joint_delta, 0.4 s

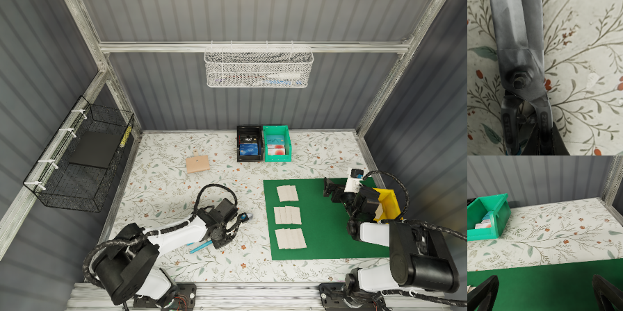R joints -10 85 18 49 -11 4, 377 -334 103, 95 4 -31, -1 -99 -14, 96. L joints -43 84 40 -30 -1 21, 199 120 15, 20 -16 -97, -89 -44 -11, 13. Camera -108 61 900, 61 2 -79, 0 -100 -2

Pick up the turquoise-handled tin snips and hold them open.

R508470516431509499460 L503490522466510491487
